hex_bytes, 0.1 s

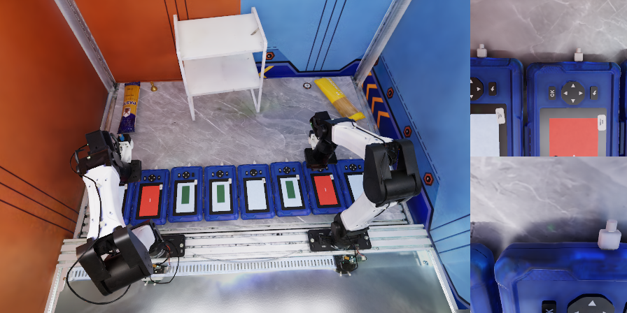R 294 867 448, -1 100 -2, 100 1 5, 0. L -334 776 379, -2 93 36, 100 0 6, 0. Camera 912, 0 87 50, 100 0 0

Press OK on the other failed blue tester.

8018037FA800800800FFF800800800800800800FFF
